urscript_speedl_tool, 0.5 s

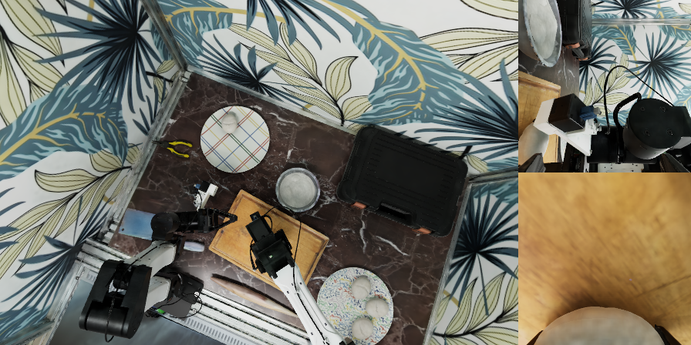R 38 870 -109, 0 100 0, 89 0 46, 68. L -78 757 -22, 100 1 5, 0 -100 1, 83. Camera 909, 0 99 15, 100 0 0

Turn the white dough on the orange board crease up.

speedl(in_tool([-0.004, 0.010, -0.084, 0.16, 0.67, -0.17]), a=5) # right
rq_move(91) # right
speedl(in_tool([0.000, 0.001, 0.000, 0.00, 0.00, 0.01]), a=5) # left
rq_move(20) # left
